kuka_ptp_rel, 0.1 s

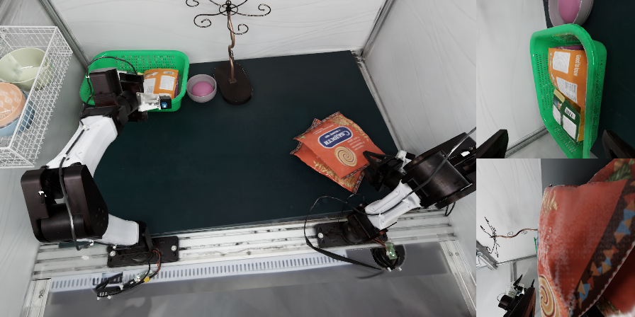R joints -70 91 30 -56 -73 -23, 200 -380 92, 85 46 -26, -27 -5 -96, 41. L joints 2 83 58 -10 9 98, 433 291 198, 82 -14 -56, -54 12 -83, 91. Camera -158 37 830, 47 -3 -88, -8 -100 -1

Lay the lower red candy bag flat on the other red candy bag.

R: PTP_REL {A1 -0.77, A2 0.28, A3 0.31, A4 -1.56, A5 0.16, A6 -1.75}
R: GRIP(41.4)
L: GRIP(92.4)
